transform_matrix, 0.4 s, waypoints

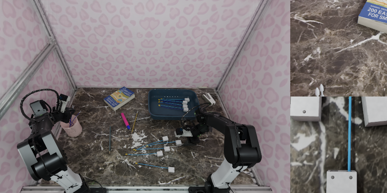R 273 -213 43, -6 52 -85, 99 11 0, 55. L 405 438 158, 77 -32 -55, -38 -93 1, 18. Camera -133 39 890, 66 -3 -75, -2 -100 3
right matrix: -0.097 0.993 -0.061 0.273 0.844 0.115 0.524 -0.213 0.527 -0.001 -0.850 0.043; gripper: 0.055
left matrix: 0.513 -0.377 0.772 0.405 -0.203 -0.926 -0.318 0.438 0.834 0.006 -0.551 0.158; gripper: 0.018

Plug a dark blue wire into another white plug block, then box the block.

right matrix: -0.084 0.995 -0.053 0.273 0.845 0.099 0.525 -0.205 0.527 0.000 -0.850 0.020
left matrix: 0.511 -0.320 0.797 0.410 -0.195 -0.947 -0.255 0.443 0.837 -0.025 -0.547 0.155; gripper: 0.020
